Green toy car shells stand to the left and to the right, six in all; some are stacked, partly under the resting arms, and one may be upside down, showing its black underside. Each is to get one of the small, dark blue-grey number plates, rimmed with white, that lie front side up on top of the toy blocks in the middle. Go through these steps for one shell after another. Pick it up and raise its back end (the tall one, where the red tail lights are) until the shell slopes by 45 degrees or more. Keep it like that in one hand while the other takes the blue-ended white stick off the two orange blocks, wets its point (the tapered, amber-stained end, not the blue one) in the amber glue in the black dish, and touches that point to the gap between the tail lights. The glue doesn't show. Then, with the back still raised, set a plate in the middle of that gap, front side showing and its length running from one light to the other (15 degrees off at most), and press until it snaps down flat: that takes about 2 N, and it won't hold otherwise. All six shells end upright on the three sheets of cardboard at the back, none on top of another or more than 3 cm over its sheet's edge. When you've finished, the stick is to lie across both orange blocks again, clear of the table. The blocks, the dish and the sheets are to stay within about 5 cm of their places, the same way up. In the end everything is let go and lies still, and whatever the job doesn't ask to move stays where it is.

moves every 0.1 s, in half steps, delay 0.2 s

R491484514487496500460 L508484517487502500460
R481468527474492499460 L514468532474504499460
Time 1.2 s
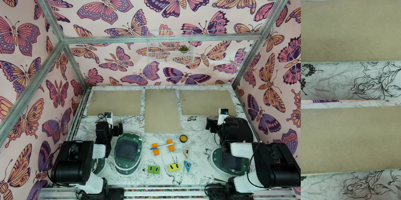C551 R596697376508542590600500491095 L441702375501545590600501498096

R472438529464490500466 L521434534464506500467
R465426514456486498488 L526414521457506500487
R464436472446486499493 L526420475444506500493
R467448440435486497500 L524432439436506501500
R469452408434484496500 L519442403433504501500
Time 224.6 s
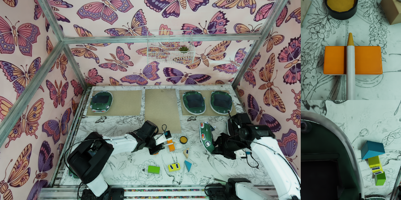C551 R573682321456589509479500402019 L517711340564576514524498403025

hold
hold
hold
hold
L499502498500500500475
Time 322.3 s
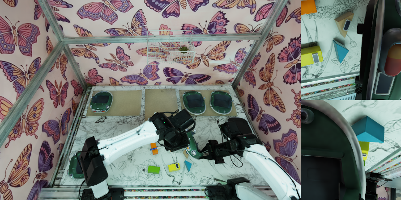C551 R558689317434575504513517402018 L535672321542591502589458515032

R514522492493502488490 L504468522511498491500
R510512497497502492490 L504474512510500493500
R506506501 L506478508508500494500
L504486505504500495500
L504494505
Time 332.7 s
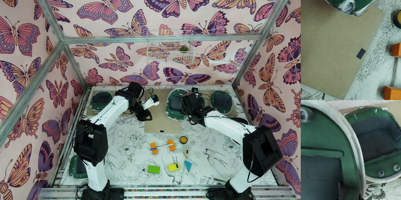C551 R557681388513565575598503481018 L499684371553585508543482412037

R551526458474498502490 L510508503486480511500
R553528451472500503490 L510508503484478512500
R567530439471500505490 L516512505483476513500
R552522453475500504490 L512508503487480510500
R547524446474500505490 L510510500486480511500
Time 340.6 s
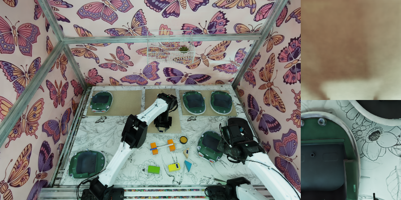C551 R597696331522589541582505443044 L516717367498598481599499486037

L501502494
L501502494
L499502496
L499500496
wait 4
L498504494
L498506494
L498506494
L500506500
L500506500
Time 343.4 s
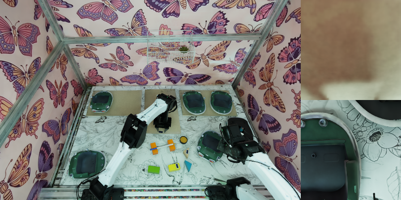C551 R597696331522588541582506443044 L515718366498598480599499485030

L502504506502500499479
L504504505502500499479
L501482502509500498490
L500462500516500498490
L490446503525498496490
L486432511534498494490
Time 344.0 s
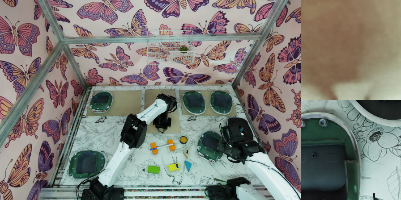C551 R596696331522588541582506443044 L514717365497598480599500485022

L478428537550498489490
L474424565565496483490
L467424586575496480490
L465426600579496478490
L461430610581496478490
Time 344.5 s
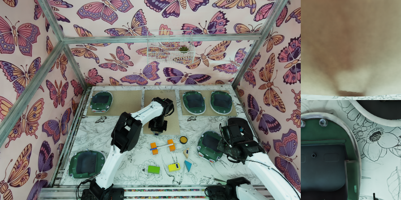C551 R596696331522588541582506443044 L506714361494599491599504484022

L458430613583496480490
L460428612583498480490
L462420612585500480490
L462420615585500480490
L459420614588500480490
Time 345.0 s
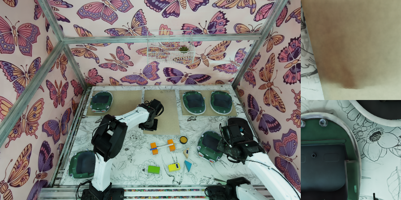C551 R596696331522588541582506443044 L494712369499597523599504486022

L459424614588498480490
L458424613588498480490
L460420616590498479490
L460412616593500479490
L459404617595500480490
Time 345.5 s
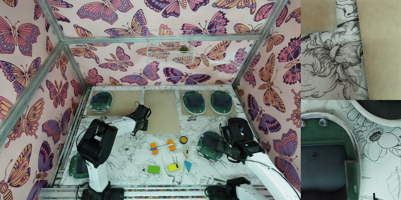C551 R596696331522588541582506443044 L480716380504583555599504487022

L457402611595500480490
L460408606591500481490
L465418595585502483490
L483414576570504486490
L495430556557504489490
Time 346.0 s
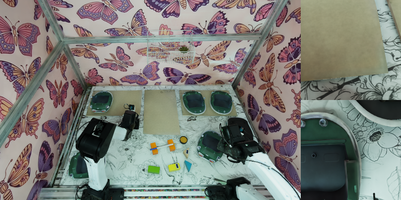C551 R596696331522588541582506443044 L469716391507560579599502490022

L502442542545504490490
L504450535538504491490
L501456527532502493490
L500464523525500493490
L499470518522500493490
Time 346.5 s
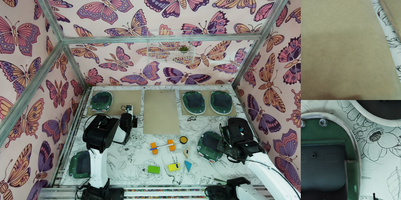C551 R596696331522588541582506443044 L467716398509544589599501489022

L499474516519500495490
L497480512516500495490
L496486511513500497490
L497490510510500497490
L496490508509500498490
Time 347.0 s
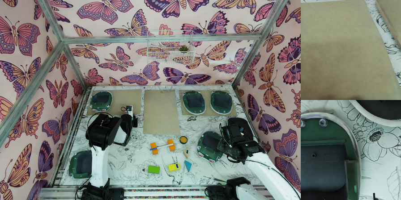C551 R596696331522588541582506443044 L468717399510538592599500489022

L495490506506500498490
L495490506
L496490505
L495490506
L496490505
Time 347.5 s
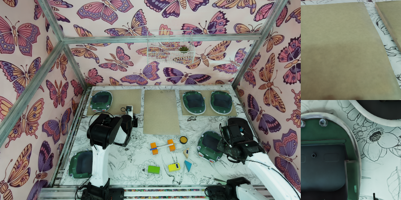C551 R596696331522588541582506443044 L468717399510536593599500489022

L496490505
L496492505
L496492505
L498492504
L498492504
L500492503
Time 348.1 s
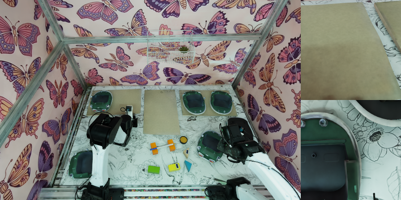C551 R596696331522588541582506443044 L468717400511536593599499488022

L500492503
L498492504
L500492503
L500492503
L500492503
L500492503
L500492503
L500496503
L500500503
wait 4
L500502500
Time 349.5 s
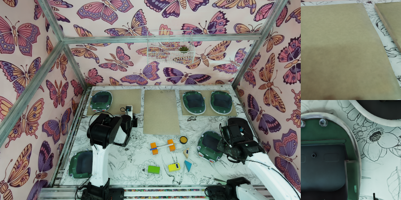C551 R596696331522588541582506443044 L467717400511535593599499488022

L500504500
L500504500
L500504500
L500504500
L500504500
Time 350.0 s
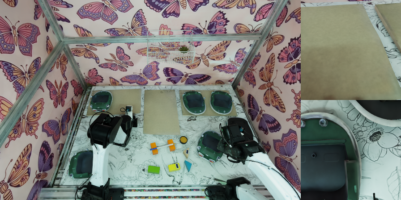C551 R596696331522588541582506443044 L467717400511534593599499488022

L502504499
L502504499
L500504497
L499504498
L500504497
L500504497
L500504497
L500504497
L500504497
L500502497
L500498497
L499498498500500500519
L500500497500500500519
L500498497500500500516
L500496500
L502496499
L502496499
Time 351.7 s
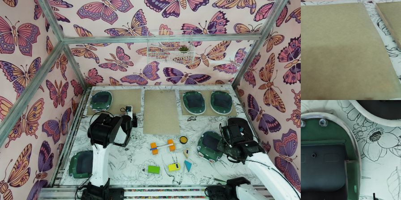C551 R596696331522588541582506443044 L467717400511535593599499489040

L502482496
L501470492
L502468493486500501500
L502466496474500502500
L504464502462502504500
L506468508457500503500
L504480505448500502500
L501492494443500501500
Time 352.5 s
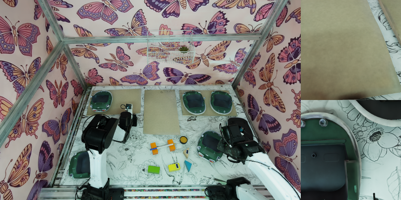C551 R596696331522588541582506443044 L467714399509547588599501489040

L499498486440500501500
L500496480438502502500
L501490479441502502500
L501488479441500502500
L501498474438500502500
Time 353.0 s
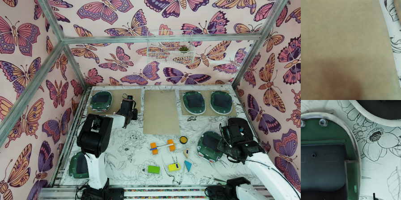C551 R596696331522588541582506443044 L467712402507572569599501489040

L498514468434500503500
L495520461430500504500
L496516458430498504500
L497508457432498504500
L498502454432498504500
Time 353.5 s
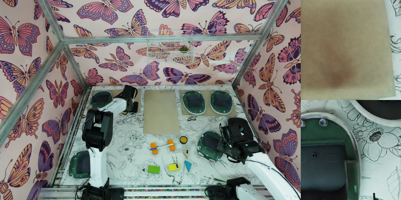C551 R596696331522588541582506443044 L468709404505590543599500489040

L495502451447498503500
L494504449462498499500
L493504448473498501500
L497498467483498498500
L501494482490498497500
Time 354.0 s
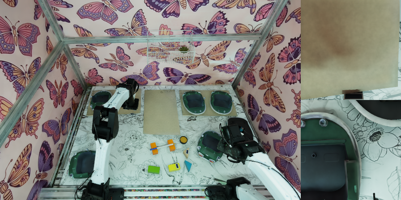C551 R596696331522588541582506443044 L467710401501599515599501489040

L503492490495498496500
L502494496
L502496499
hold
hold
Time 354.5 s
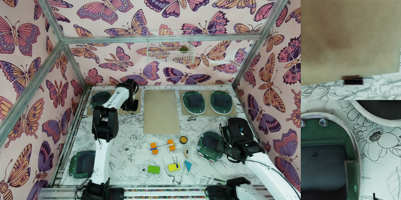C551 R596696331522588541582506443044 L467709399502599512599500490040

hold
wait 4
L501512502496500501500
L502522503493500500500
L501528502490500500500
L501528494488500501500
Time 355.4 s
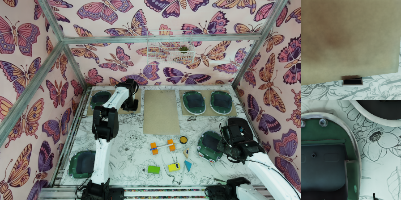C551 R596696331522588541582506443044 L467709400502599512599499490040

L498522491491502502500
L500516493493502500500
L500510493
L500514493
L498516494
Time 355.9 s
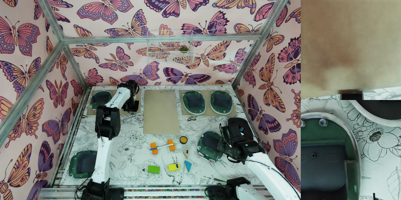C551 R596696331522588541582506443044 L467714400502600507600499490040

L499516496
L498516494
L498516494
L500512493
L498512491
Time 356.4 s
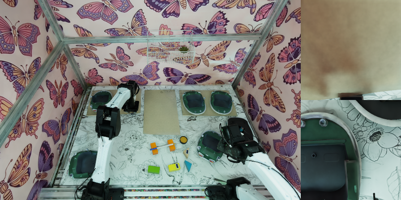C551 R596696331522588541582506443044 L468715400502600507600499490040

L498512491
L500510493
L499506496
hold
hold
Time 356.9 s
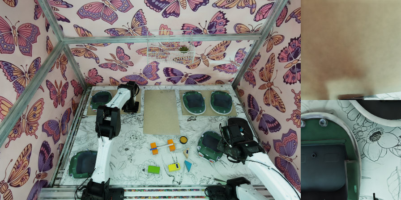C551 R596696331522588541582506443044 L467716400502600506600499490040

hold
hold
hold
L500500500500500500460
L500500500500500500460
L500500500500500500479
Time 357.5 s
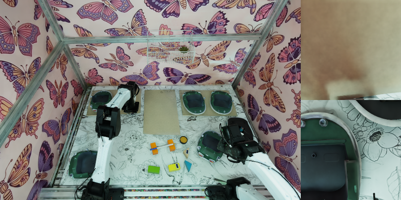C551 R596696331522588541582506443044 L467717400502600506599499490022

L500500500500500500479
L500500500500500500479
L501482494
L499466488503498500490
L500458480514496502490
L500448470524492502490
L503444468540490502490
L506438488557486502490
L512432506570484499490
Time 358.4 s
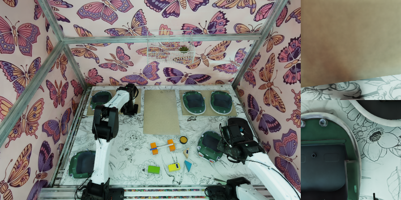C551 R596696331522588541582506443044 L466716393501600506600500491022

L516428518576484500490
L517430525579482498490
L515430526580480499490
L514438525579480498490
L513442523580480496490
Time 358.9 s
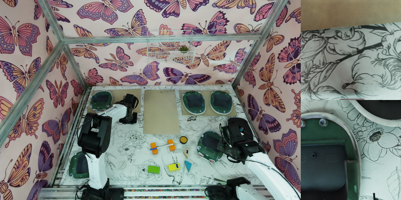C551 R596696331522588541582506443044 L465714382497595532600504497022

L510448523582480495490
L510448523582478495490
L514442525584478494490
L512446516581478494490
L510452513572482492490
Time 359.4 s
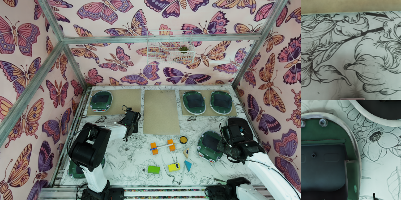C551 R596696331522588541582506443044 L465717376491578562600507506022

L509458511564484491490
L507458522550486489490
L508464524538488491490
L507470522527490492490
L508476517521492491490
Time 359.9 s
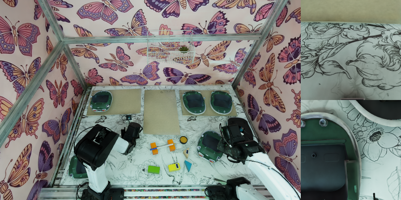C551 R596696331522588541582506443044 L466717375486557581599505513022

L508482514517494492490
L509488511517496492490
L507492510514496495490
L508494507511496494490
L507494502508498497490
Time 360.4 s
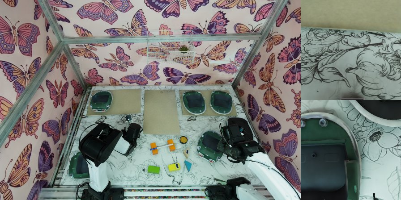C551 R596696331522588541582506443044 L466717377485551585599502516022

L506494501505498496490
L504494499505498496490
L506494498
L506494498
L506494501
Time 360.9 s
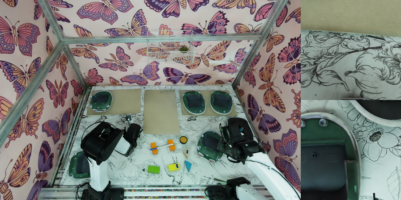C551 R596696331522588541582506443044 L466717377485550586599501516022

L504494502
L502494503
L501494502
L500494503
L500494503
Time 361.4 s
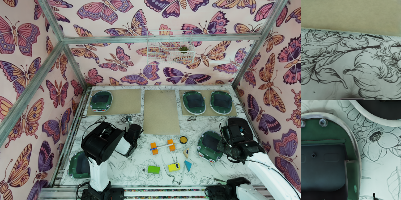C551 R596696331522588541582506443044 L466717377485549586599500517022

L500494503
L500494503
L500494503
L500496503
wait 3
L500498500500500500517
L501498502500500500517
L501498502500500500515
hold
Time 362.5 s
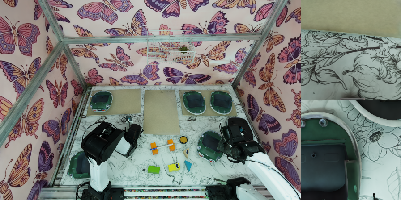C551 R596696331522588541582506443044 L467717377485549586599500517030

hold
hold
L499482498
L499468496
L500456497488510501486
L502452499477520500486
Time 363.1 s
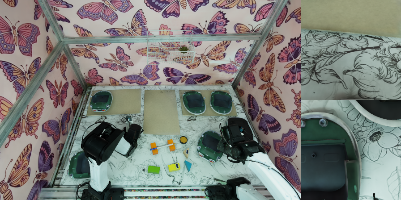C551 R596696331522588541582506443044 L466717377485549586599500517038

L504460499466532501492
L503472498457538503500
L507486490449544506500
L511494481444548505500
L513492477444550505500
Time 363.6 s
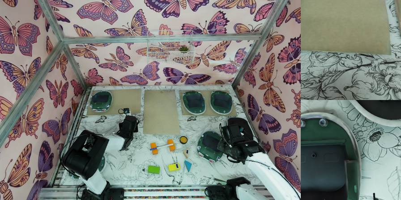C551 R596696331522588541582506443044 L466704379495557582600499507024

L512488476444550503500
L512496470458540502500
L511504469470530500500
L512516466480520500500
L509508478487514500500
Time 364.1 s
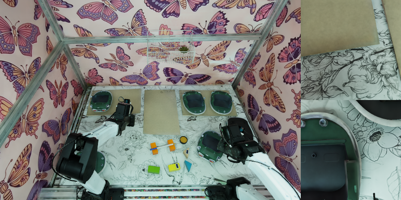C551 R596696331522588541582506443044 L466699380509576565599500486024

L506498491494508499500
L505494496498506497500
L503490500
L502488503
L502488506
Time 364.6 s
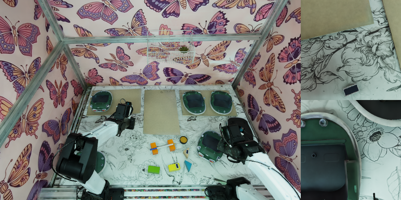C551 R596696331522588541582506443044 L467703376512581558598500480024

L502490506
L501494504
hold
hold
hold
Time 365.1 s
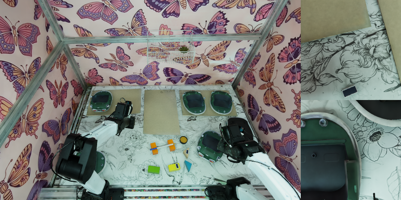C551 R596696331522588541582506443044 L467701377514580558598498479024

R503520508
R505540514
R506554518
R507558515
R503544520
R500526520507496502500
R499520518507496502500
